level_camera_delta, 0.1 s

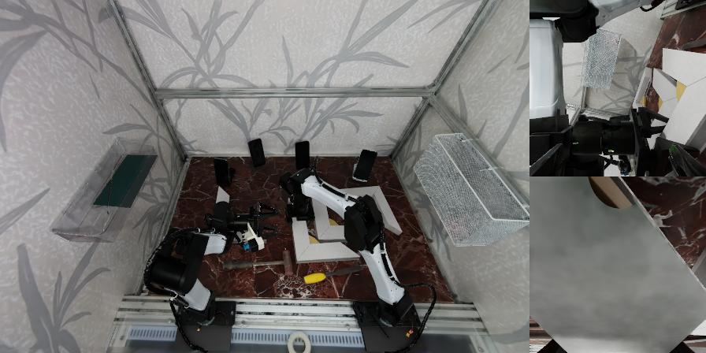R 118 833 399, 1 97 -24, 100 0 5, 59. L 19 698 345, 100 0 0, 0 97 -26, 91. Camera 892, -2 79 62, 100 3 0

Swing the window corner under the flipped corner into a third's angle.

R501525502500500500485 L500500500500500500499
